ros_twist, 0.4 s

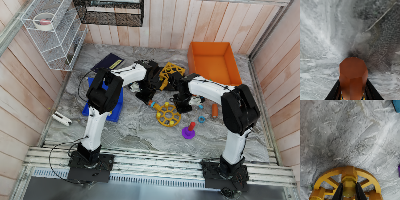R 281 -100 42, 1 0 -100, -95 -32 -1, 18. L 336 70 25, -9 -14 -99, 86 -51 -1, 30. Camera -186 33 894, 52 3 -85, 7 -100 1

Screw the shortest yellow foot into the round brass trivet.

right_twist: {linear: {x: 0.001, y: -0.001, z: 0.001}, angular: {x: -0.02, y: -0.01, z: 0.02}}
right_gripper: {position: 0.016}
left_twist: {linear: {x: 0.000, y: 0.000, z: 0.000}, angular: {x: 0.00, y: 0.00, z: 0.00}}
left_gripper: {position: 0.000}
